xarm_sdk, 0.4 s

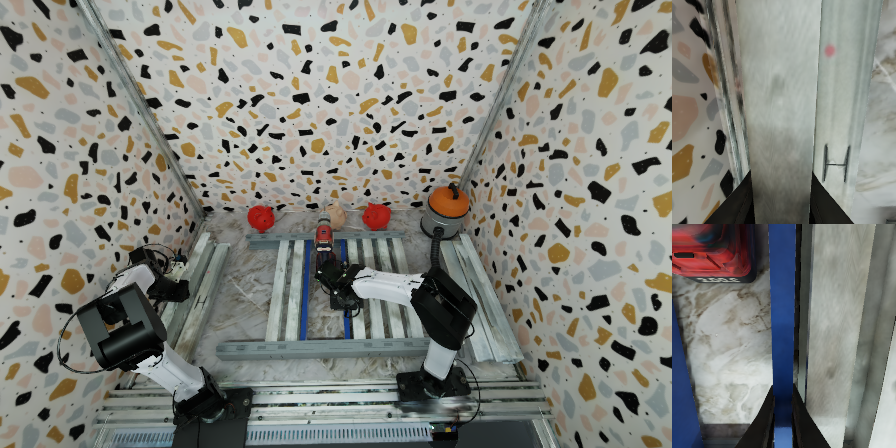R 250 -83 51, 26 -2 -97, -6 -100 0, 16. L 322 468 64, 26 2 -96, -12 -99 -6, 34. Camera -144 -22 891, 67 -5 -74, -9 -100 -1
right.set_servo_cartesian([250.3, -83.0, 51.3, 179.9, -15.0, -3.7])
right.set_gripper_position(146)
left.set_servo_cartesian([322.0, 467.9, 63.8, -176.6, -15.0, -8.0])
left.set_gripper_position(309)

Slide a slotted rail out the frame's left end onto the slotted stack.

right.set_servo_cartesian([248.3, -83.8, 49.4, 180.4, -14.6, -3.3])
right.set_gripper_position(0)
left.set_servo_cartesian([321.1, 466.7, 62.4, -176.8, -14.7, -7.5])
left.set_gripper_position(468)
